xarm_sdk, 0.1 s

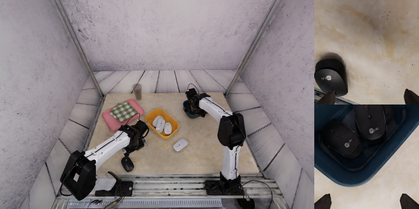R 457 -217 115, 33 -25 -91, -45 -89 8, 85. L 197 199 94, 11 5 -99, 50 -86 1, 85. Camera -124 63 885, 65 0 -76, -1 -100 -1
right.set_servo_cartesian([457.0, -216.6, 115.2, 174.8, -24.3, -24.7])
right.set_gripper_position(844)
left.set_servo_cartesian([197.5, 199.3, 93.8, 179.5, -6.9, 30.2])
left.set_gripper_position(842)

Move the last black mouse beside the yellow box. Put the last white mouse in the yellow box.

right.set_servo_cartesian([418.7, -199.4, 111.1, 174.8, -24.1, -32.3])
right.set_gripper_position(847)
left.set_servo_cartesian([170.3, 217.7, 82.8, 180.6, -3.6, 33.5])
left.set_gripper_position(849)
